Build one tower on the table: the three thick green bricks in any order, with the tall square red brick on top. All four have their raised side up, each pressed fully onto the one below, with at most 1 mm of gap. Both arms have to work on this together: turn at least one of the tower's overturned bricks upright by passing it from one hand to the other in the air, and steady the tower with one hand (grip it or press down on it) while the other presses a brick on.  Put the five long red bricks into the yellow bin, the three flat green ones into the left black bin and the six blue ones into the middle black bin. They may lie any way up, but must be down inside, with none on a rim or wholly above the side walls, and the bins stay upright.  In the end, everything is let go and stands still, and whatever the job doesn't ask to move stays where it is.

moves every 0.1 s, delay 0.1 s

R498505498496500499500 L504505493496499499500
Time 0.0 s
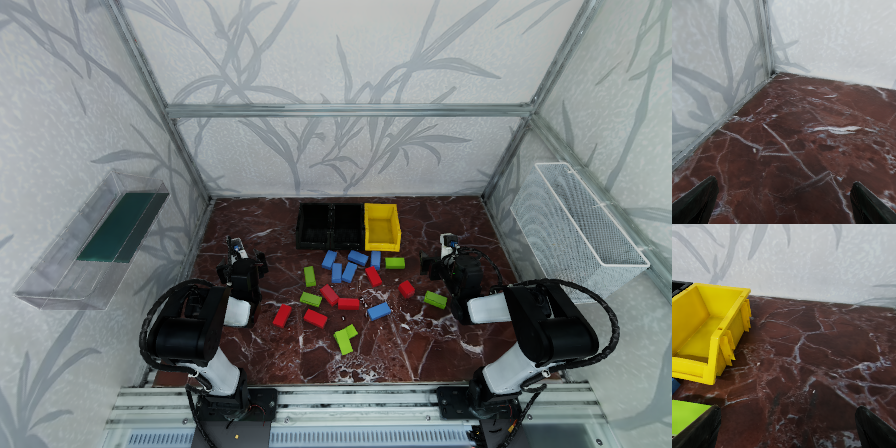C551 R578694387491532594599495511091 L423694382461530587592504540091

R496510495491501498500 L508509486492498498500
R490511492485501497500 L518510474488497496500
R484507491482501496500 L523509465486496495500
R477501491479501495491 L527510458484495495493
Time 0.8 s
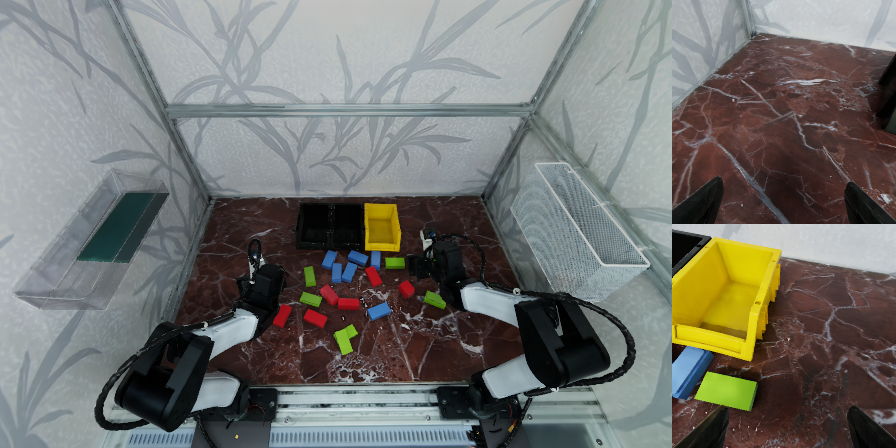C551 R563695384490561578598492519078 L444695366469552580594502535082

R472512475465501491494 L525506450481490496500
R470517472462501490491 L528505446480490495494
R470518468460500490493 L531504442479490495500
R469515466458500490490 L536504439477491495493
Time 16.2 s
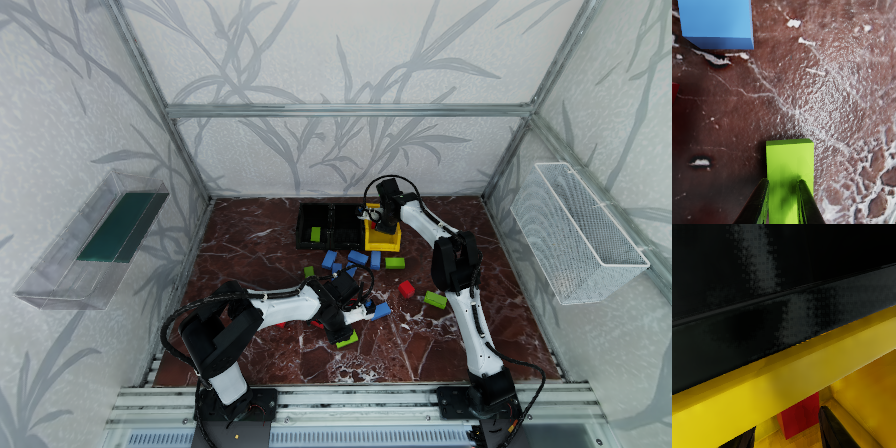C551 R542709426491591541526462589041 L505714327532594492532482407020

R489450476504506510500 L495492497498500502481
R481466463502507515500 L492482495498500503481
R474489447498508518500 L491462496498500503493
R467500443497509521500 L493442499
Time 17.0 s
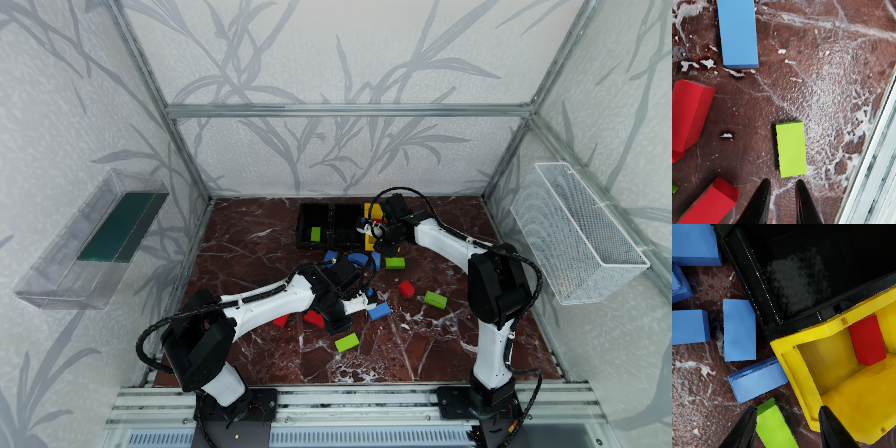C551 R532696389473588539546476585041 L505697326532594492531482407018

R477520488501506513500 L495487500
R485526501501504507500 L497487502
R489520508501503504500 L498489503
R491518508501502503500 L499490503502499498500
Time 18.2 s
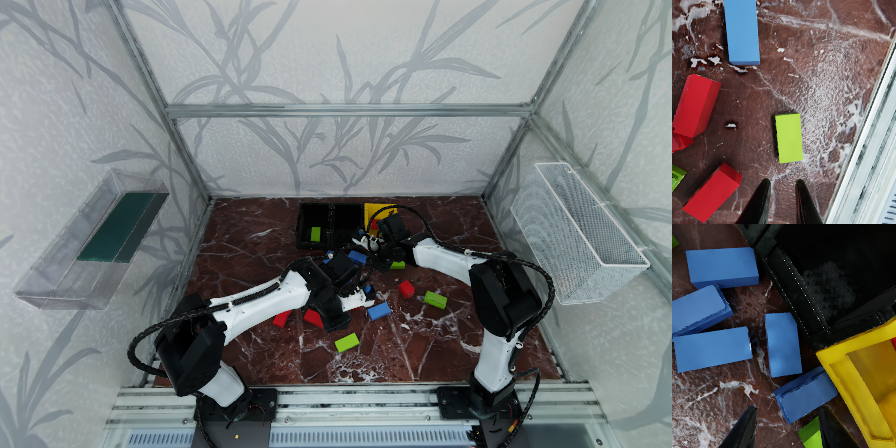C551 R527704386466585541553481583041 L503693326533594492531481407018

R497501501
R499499501
hold
hold
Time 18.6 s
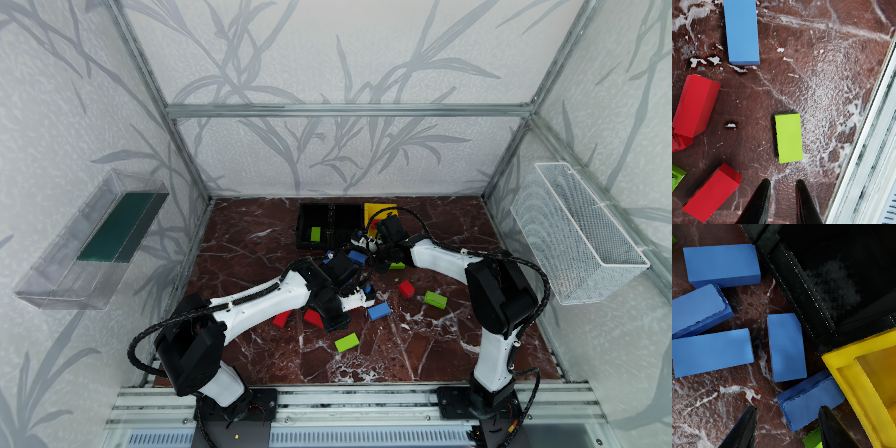C551 R527704386466585541553481583041 L503693326533594492531481407018

hold
R509498493498504500500 L498503499504496502510
R517495486496508500500 L497506498508492505510
R535488472493515501500 L497513489513489507525
R549475463493520502500 L497520482517487508520
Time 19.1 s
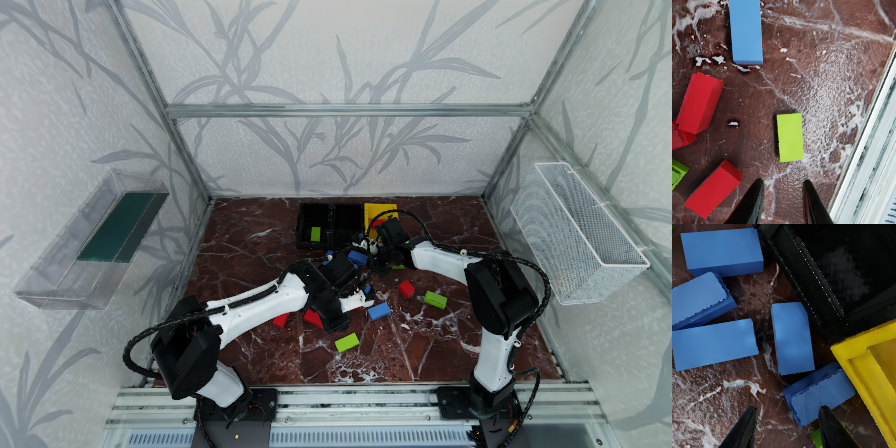C551 R531706379468587537558487580041 L503694323530595499534488407041

R562464456493526502500 L502533490514490506512
R569463453493529502500 L509540503510492503500
R571468448492530501500 L513546515507493501500
R572474443490530500500 L515551515505495501500
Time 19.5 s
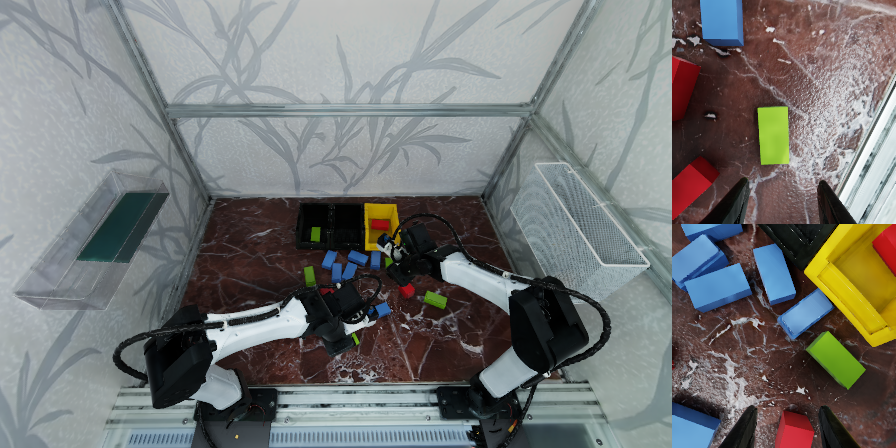C551 R548695368473587541576493565041 L504703319527596506538495408048

R571477441489530500500 L510545511503496501500
R571477440489529500500 L508536509503497501500
R566479444491527500500 L506525507503497500500
R561481448492525500500 L503521505503498501500
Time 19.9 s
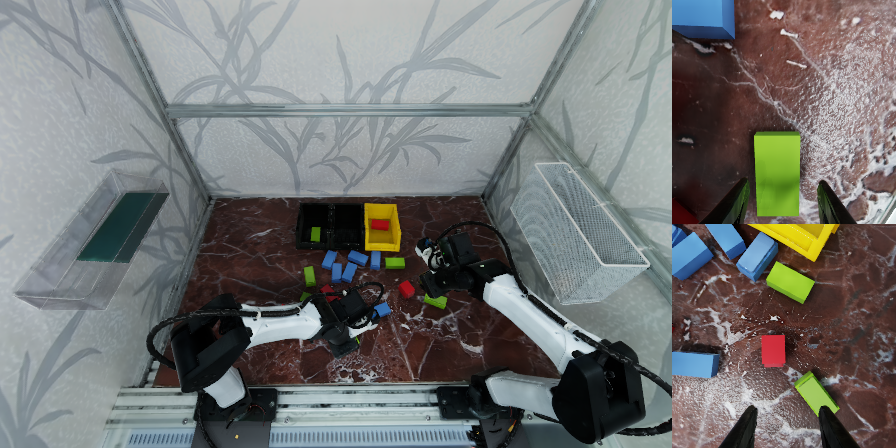C551 R569685353482588544592499540041 L507714321526596507539496408047

R543496461494518499500 L499519503503498502500
R528510473495511499500 L497519502502498503500
R514518482495505498500 L496519501502498503500
R508515488496503498500 L496520500501498503500
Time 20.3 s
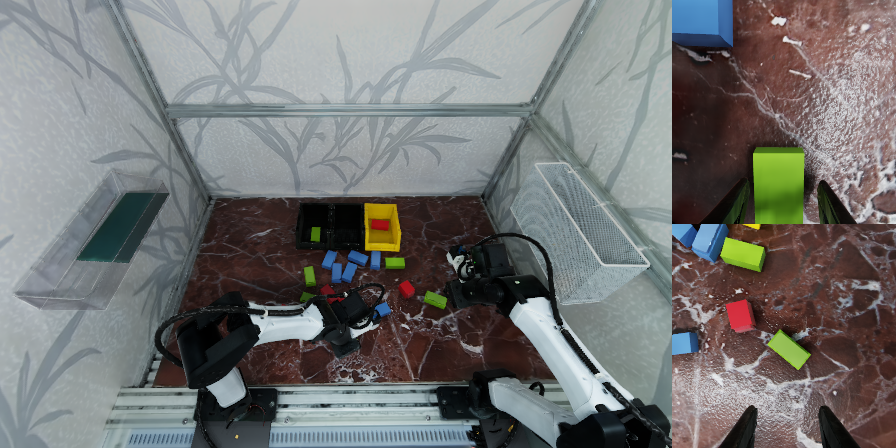C551 R579686345488590542597501525041 L508716322527596507539496408048

R505505494 L494518500501498504471
R505500497 L494516499501498504471
R505497498 L493508499501498505484
R505497499 L491502498500498505489
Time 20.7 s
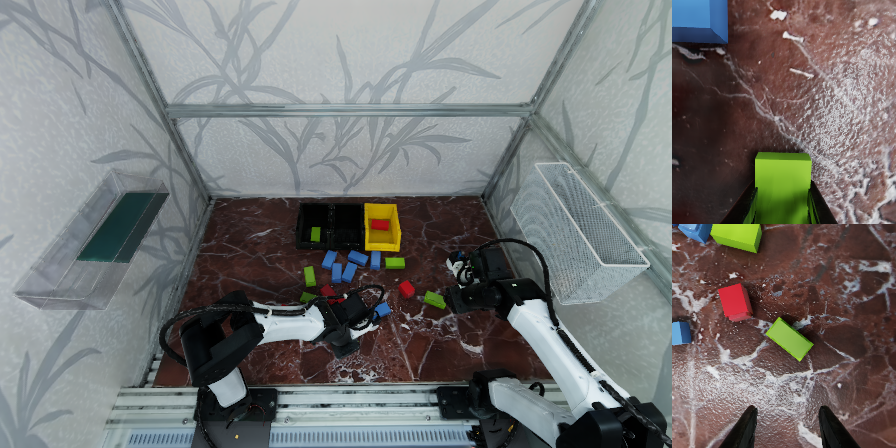C551 R579688344489591540597501525041 L508717322527596507540496408031

R505497499 L489493497500498506470
R505497499 L488483496499498507470
R504498499 L489462501501499506470
R503499498 L491444507502500505490
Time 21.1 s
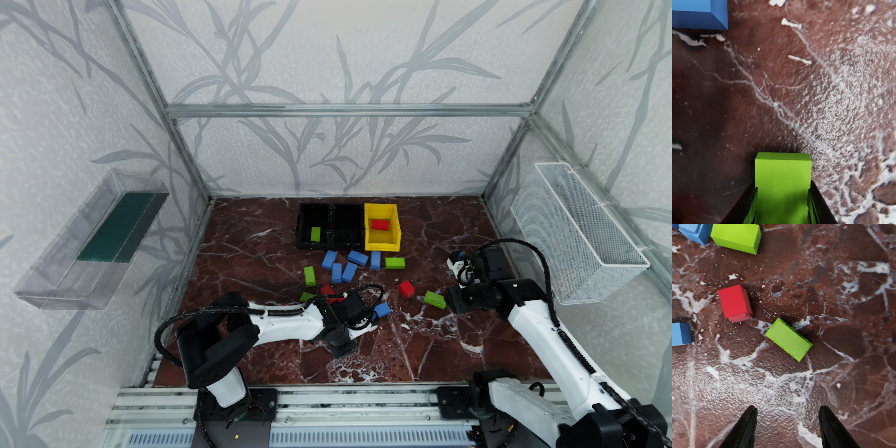C551 R580687344489590542597501524041 L506712321524597506540496408031

R502500498 L487444530505502504490
R502501498 L480454551507503506490
R501501498 L471477569507502509490
R501501498 L470492574507504511490
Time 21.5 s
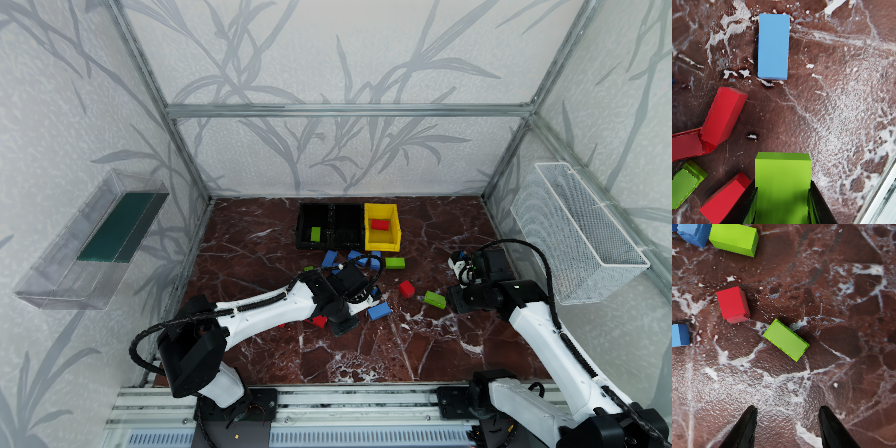C551 R580687344490590542597500524041 L504692340527595515541502409031

R500501498 L471503575506505512490
L472505576506506511490
L474502577507506510490
L475500578507505509490
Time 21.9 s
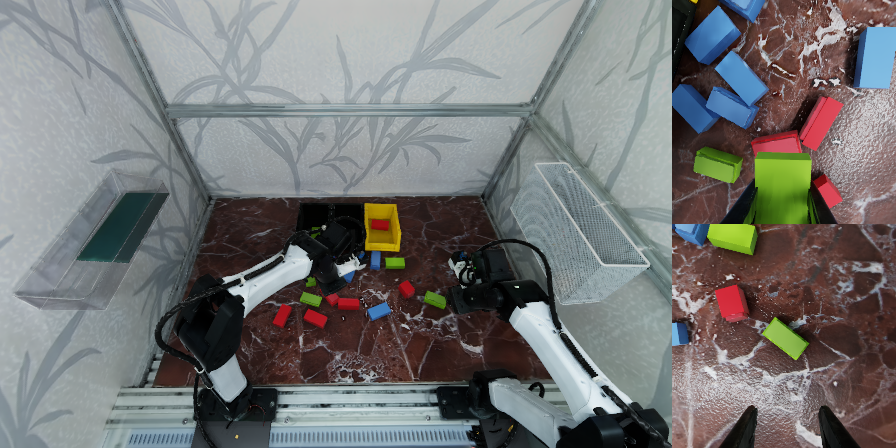C551 R580687343490590542597500524041 L495690366521595521541511409031

L475501577507505510490
L475503576505504510490
L475504576505504510490
L475505577505503510490
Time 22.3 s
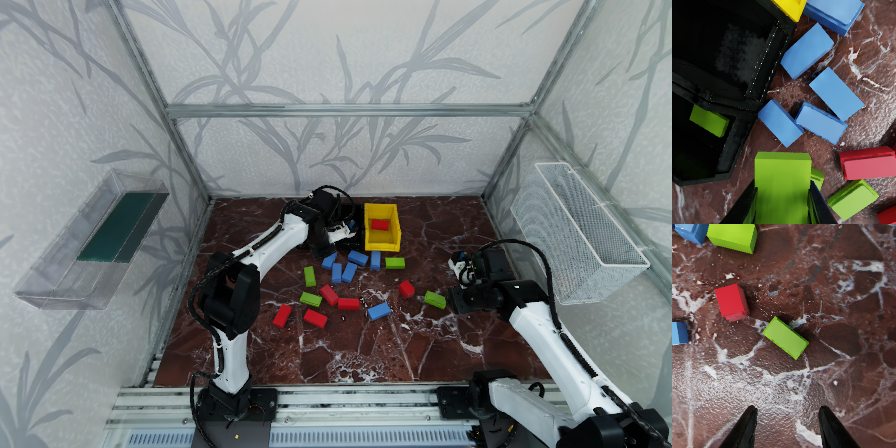C551 R580687343490590541597500524041 L488686393517594530539522410031

L476515572505503509490
L478524568504502509490
L483538551502502508490
L488546539502501506490
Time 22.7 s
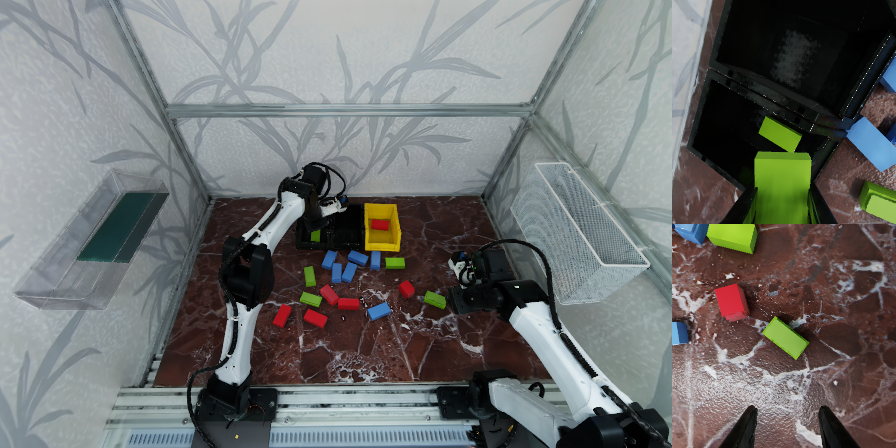C551 R580687343490590541597500524041 L483688414514592537537530412031

L492552522500501505490
L496552520502500504490
L497552514501499503490
L496553509500499503490
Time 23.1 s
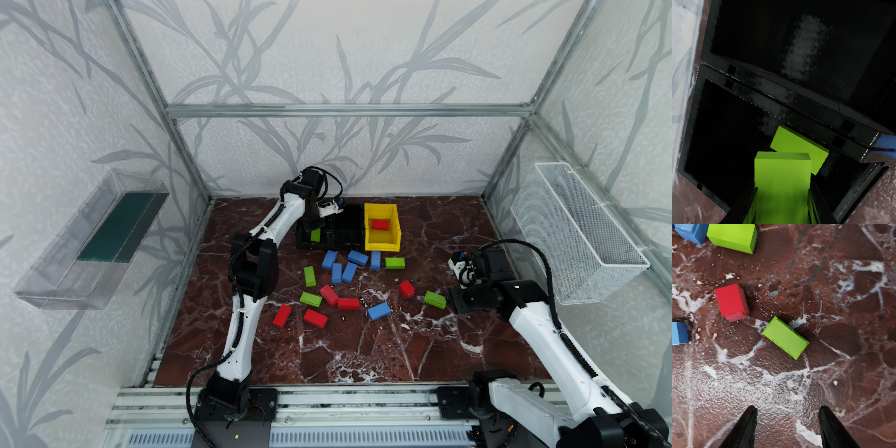C551 R580687343490590541597500524041 L481700418513592536535530411031

L496544506499499503490
L496534505499499503490
L497525505500499503490
L497521503500498503490
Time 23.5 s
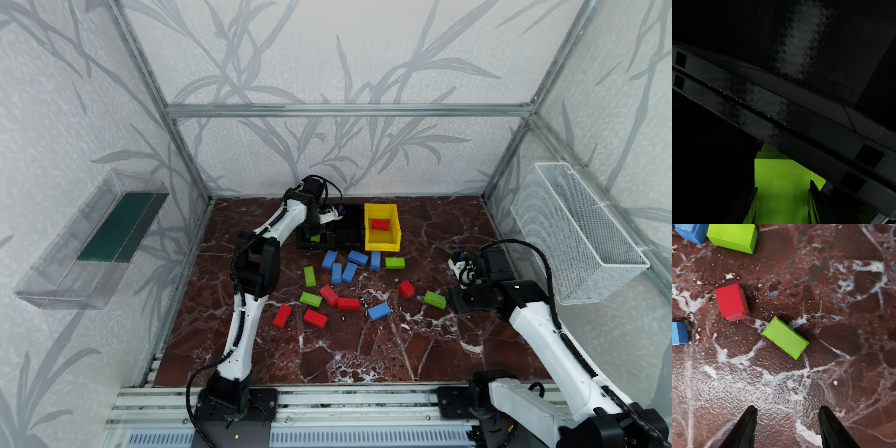C551 R580687343490590541597500524041 L481705419512592536534530411031

L496521502499498503490
L496521501499498503490
L496520501499498503490
L496520501499498503490
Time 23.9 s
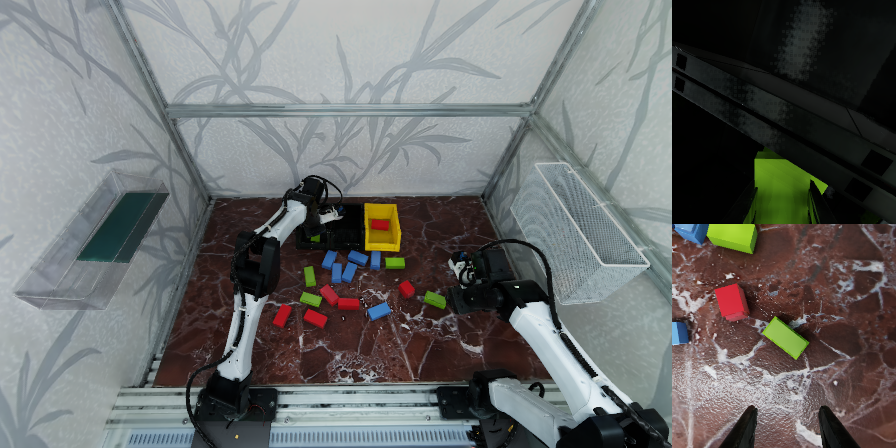C551 R580687343490590541597500524041 L481706419512592537535531411031

L497518501498499503490
L498514500
L499507500
L501498501
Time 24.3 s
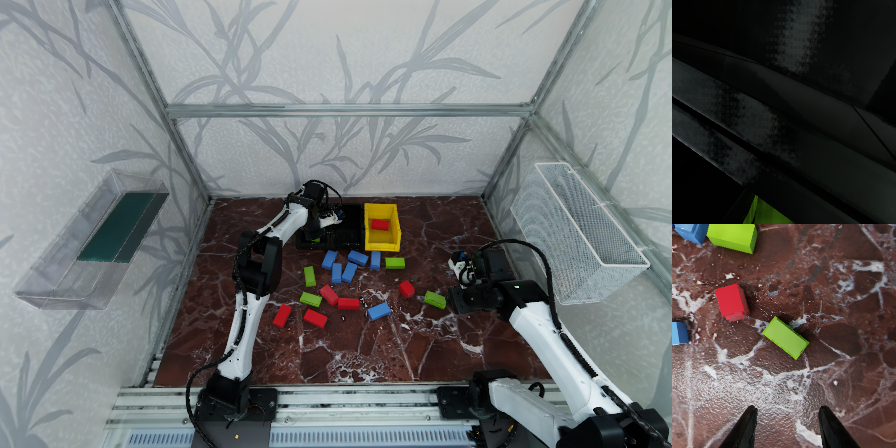C551 R580687343490590541597500524041 L480712419509594534534529411031

L501495501
L502495501
L502495501
L502495501
L501495501
L501495501
L501497500
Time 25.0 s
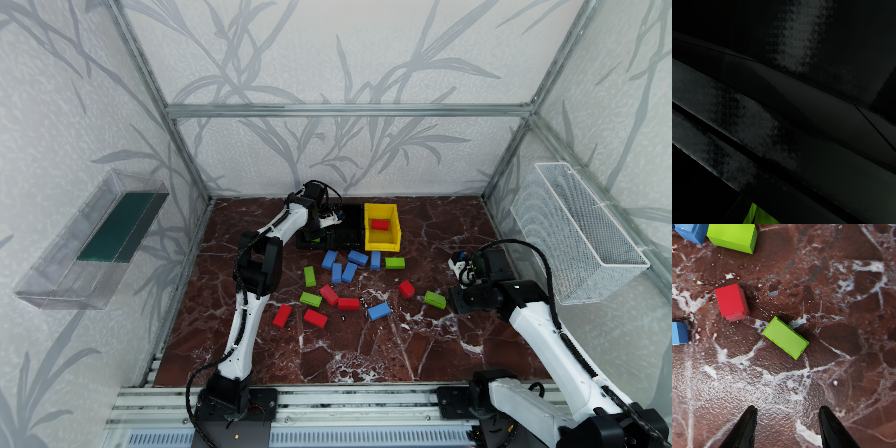C551 R580687343490590541597500524041 L480711420509593535534530411031

L501497500
hold
hold
hold
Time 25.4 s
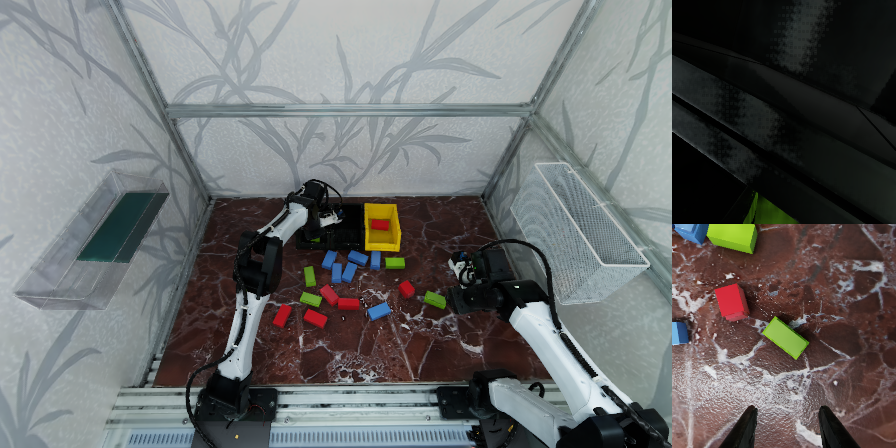C551 R580687343490590541597500524041 L480711420509593535535530411031

hold
hold
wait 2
L500500499500500500514
L499500498500500500510
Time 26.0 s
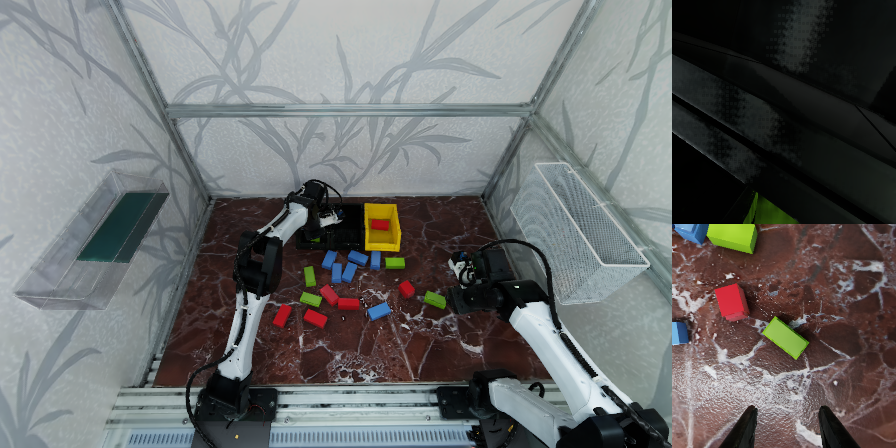C551 R580687343490590541597500524041 L480711420509593535534530411031

L498490495499499500509
L498480491498499500500
L502457485
L506434481500499498500
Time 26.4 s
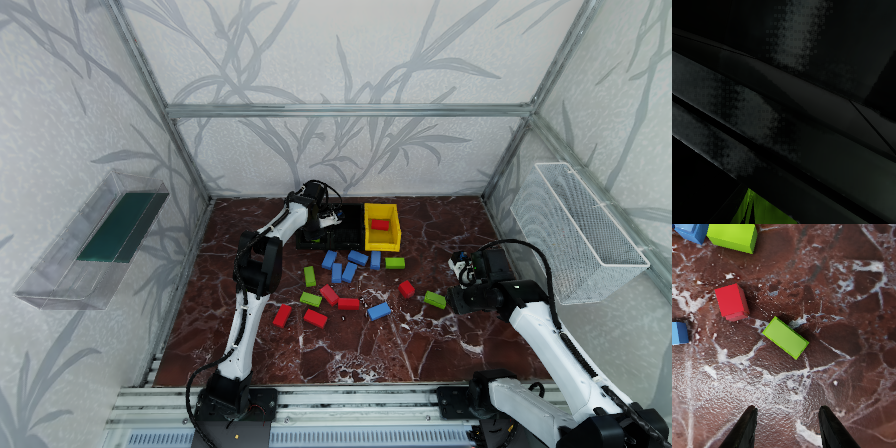C551 R580687343490590541597500524041 L479708417508595532535527410041

L523436465500498496500
L540450448499498494500
L551479430494498494500
L554504423490498494500
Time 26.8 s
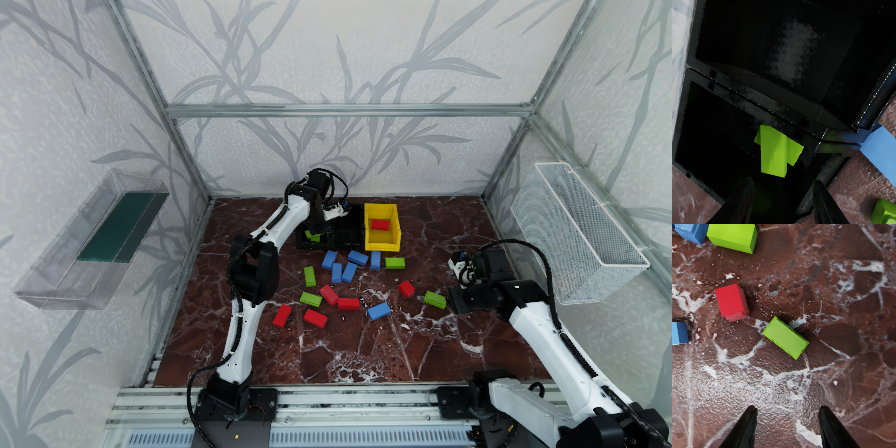C551 R580687343490590541597500524041 L490691405512594533536527411041

L551515425489497494500
L549514430490496493500
L550508433492495492504
L552503434492495491500
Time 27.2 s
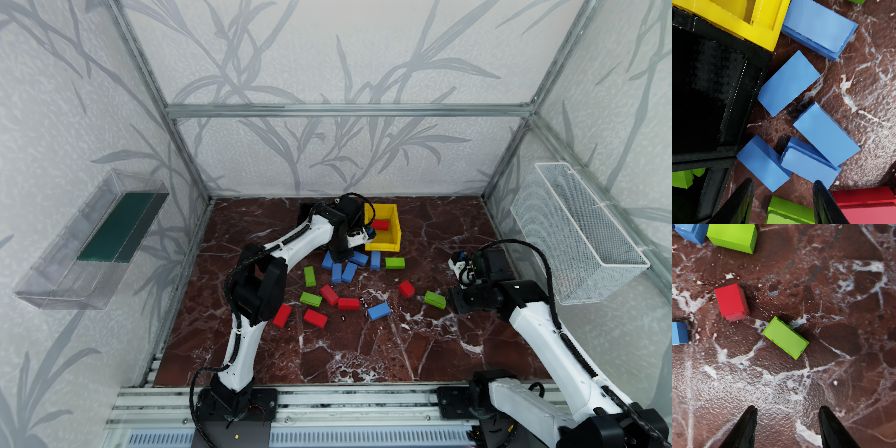C551 R580687343490590541597500524041 L507698380514597521535514408042

L552503433492495491505
L553505431491496491500
L549506434492496492500
L546506438492496493500
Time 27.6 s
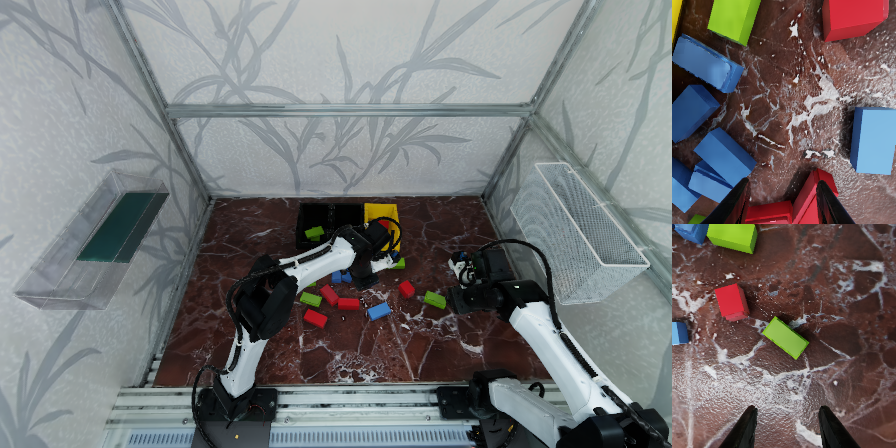C551 R580687343490590541597500524041 L524700357520597513536505407046

L532510458495497494500
L520515475496497495500
L506517490497497497500
L500515499498497499500
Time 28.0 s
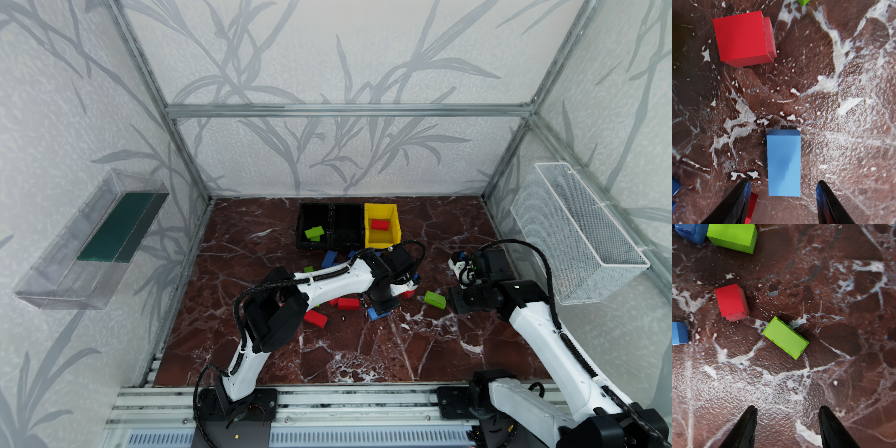C551 R580687343490590541597500524041 L533703345523597509536500407046

L500511500
L499510499
L498510498
L497511498
